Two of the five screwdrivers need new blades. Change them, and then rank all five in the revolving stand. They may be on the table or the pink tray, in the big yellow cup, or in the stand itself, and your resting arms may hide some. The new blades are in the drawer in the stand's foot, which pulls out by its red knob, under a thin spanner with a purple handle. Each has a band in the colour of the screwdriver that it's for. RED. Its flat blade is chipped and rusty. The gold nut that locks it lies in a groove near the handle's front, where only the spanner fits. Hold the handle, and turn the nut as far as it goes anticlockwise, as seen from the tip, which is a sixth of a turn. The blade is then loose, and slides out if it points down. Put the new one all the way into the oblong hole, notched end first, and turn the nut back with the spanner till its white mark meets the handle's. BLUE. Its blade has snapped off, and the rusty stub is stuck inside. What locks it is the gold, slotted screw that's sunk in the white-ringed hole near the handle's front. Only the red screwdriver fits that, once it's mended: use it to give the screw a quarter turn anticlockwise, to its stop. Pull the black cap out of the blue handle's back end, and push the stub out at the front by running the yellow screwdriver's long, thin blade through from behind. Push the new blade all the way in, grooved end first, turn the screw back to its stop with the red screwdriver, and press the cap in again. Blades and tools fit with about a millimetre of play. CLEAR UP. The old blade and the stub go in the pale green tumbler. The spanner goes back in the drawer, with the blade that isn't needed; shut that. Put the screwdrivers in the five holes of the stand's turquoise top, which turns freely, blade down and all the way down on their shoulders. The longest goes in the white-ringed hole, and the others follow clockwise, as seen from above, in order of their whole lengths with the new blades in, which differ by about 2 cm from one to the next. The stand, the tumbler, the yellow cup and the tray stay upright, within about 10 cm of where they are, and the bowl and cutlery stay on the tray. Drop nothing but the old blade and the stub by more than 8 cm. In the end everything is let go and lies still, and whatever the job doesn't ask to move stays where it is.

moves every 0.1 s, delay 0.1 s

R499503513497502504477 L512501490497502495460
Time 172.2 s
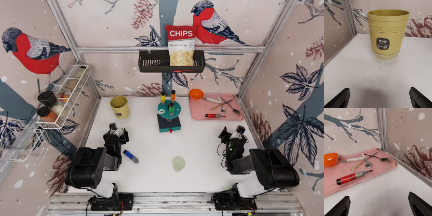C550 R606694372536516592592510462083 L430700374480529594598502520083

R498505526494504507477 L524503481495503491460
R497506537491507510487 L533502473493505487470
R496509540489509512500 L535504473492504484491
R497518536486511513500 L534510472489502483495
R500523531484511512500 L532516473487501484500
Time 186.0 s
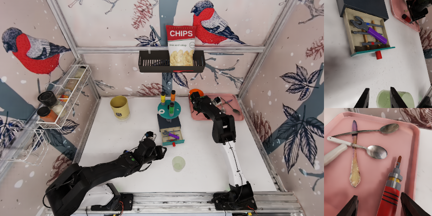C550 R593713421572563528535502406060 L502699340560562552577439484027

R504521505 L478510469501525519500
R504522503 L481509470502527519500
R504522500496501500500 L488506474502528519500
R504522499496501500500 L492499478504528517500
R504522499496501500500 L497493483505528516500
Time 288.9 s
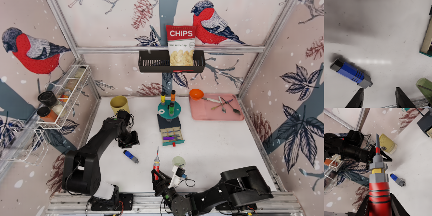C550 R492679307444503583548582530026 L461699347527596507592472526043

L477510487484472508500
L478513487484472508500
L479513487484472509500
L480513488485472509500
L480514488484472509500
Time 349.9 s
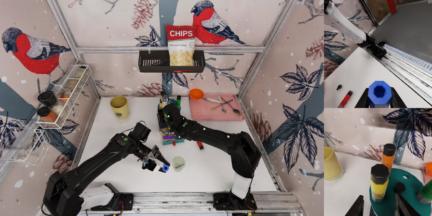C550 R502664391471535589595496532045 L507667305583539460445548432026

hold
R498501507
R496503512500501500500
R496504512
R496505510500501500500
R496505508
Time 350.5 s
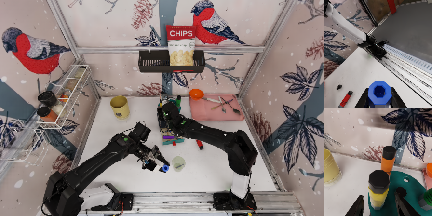C550 R501665395473534590595496530045 L507667305583539460445548432026

R496503508
R497501507
R498501506
R497501507
R496502507
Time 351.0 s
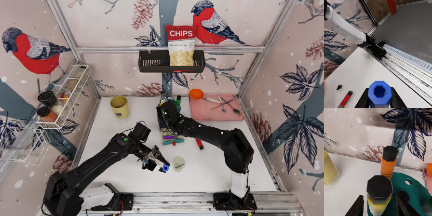C550 R500667398474535590596496529045 L507667305583539460445548432026

R496503506
R496502503
R496500501
R496498500
R496499500
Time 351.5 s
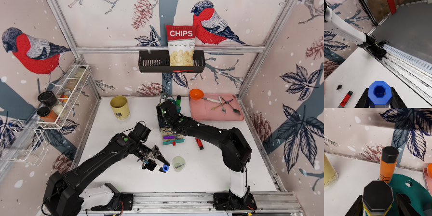C550 R500668400475535590596496528045 L507667305583539460445548432026

R496499500
R496499500
R497499500500499501460
R498499500500500500460
R499500500500500500475
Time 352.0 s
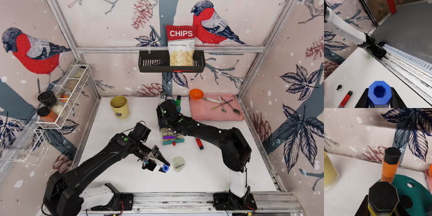C550 R499667400473535590595497530026 L507667305583539460445548432026

R501499500501501500475
R501500499500501500475
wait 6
R502500500
R502500501
R502500501
hold
R501495499
R500490499
R499482498
R499474498501500500490
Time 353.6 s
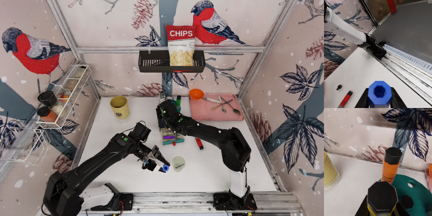C550 R499667400474536590596496529026 L507667305583539460445548432026

R500461499
R500452499
R500444498
R500444496
R501448494499497500490
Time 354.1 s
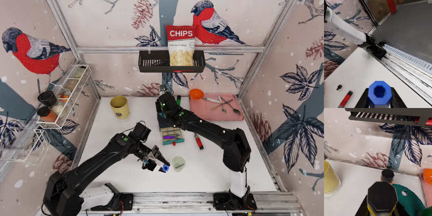C550 R499651401476533591596497527026 L507667305583539460445548432026

R501452494499497499490
R500457494498496498490
R499464495497496497490
R501477495496496496490
R505488495495496496490
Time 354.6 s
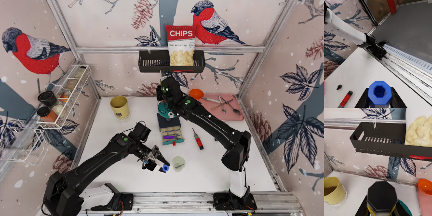C550 R500628401475528592596500526026 L507667305583539460445548432026

R516498489494492498490 L500500503496499502490
R524499483494489501490 L501501505492497504490
R534495477495487505490 L502501508488496506490
R526479478499488508490 L501503506489497505490
R523467475502487512490 L502504507488496506490
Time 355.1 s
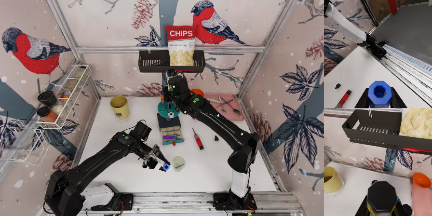C550 R512632397472539588595499530026 L507667307583539460445542428026

R521468474503485513490 L503504507486496506490
R525478471501483512490 L505503510485495507490
R516481477501486510490 L504503508487496505490
R515476475503485512490 L506503507487495506490
R515477471503483512490 L508504508486495506490
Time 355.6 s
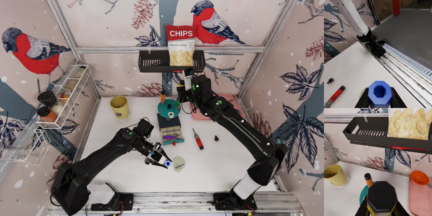C550 R524626391462535586592508538026 L509669310582540458446529421026

R521481465502481512490 L511505511484495507490
R515478473503485511490 L509504509488496505490
R513476469504484512490 L511505509488496505490
R512480466504481512490 L513505510488496505490
R516486459503479512490 L517507513486495506490
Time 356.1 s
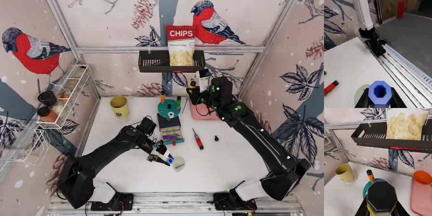C550 R535624382449532580586517548026 L512670314581540458449514415026

R512484468503483510490 L514507510489496505490
R507482463505481510490 L515507510489496505490
R506485459505479511490 L518507512488496505490
R512492453504477511490 L523509515487495506490
R507489461504481509490 L517509511489496505490
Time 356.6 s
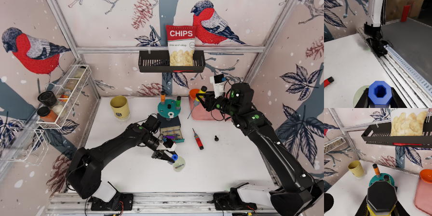C550 R546623373437526573578525558026 L518673319581540456453498412026

R501488457506478509490 L520510512489496505490
R499493453506475509490 L523511515488495506490
R503500450505475509490 L528512517488495507490
R501503446507474509490 L532516519486494508490
R494504443508471509490 L534518521486494508490
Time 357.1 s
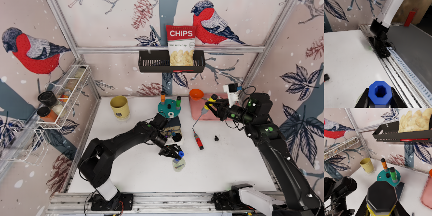C550 R552624361425517563565530570026 L526677324580539454458482411026

R491505447508472508490 L532517520487494508490
R488505454508474506490 L521513514491495506490
R486506460507477505490 L510508507495497504490
R487507465506480504490 L504504503498498502490
R490507470506483503490 L504504503
